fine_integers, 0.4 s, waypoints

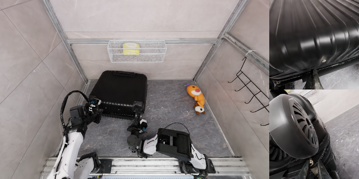R 261 47 108, 99 -14 -1, -13 -87 -48, 16. L 296 290 168, 75 -36 -55, -42 -91 1, 0. Camera -48 63 802, 64 0 -77, 0 -100 0
26140,4714,10815,-19671,6516,-20140,1574,29586,29015,16798,25262,-5507,13617,0

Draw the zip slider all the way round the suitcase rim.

26510,4206,10748,-19280,3122,-18184,1564,30255,28986,17565,25164,-5543,13852,0
